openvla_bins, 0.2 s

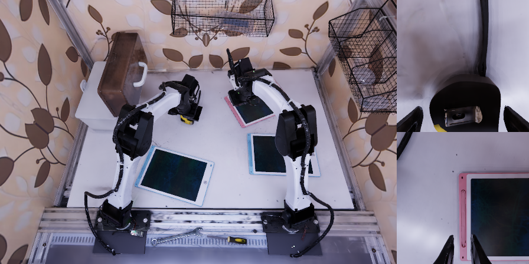R 166 -136 1020, -12 17 98, 93 -33 17, 17. L -53 -77 1062, 9 27 96, 96 25 -16, 91. Camera 917, -2 -49 -87

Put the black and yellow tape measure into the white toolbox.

128 128 128 128 128 128 47 128 128 128 128 128 128 255
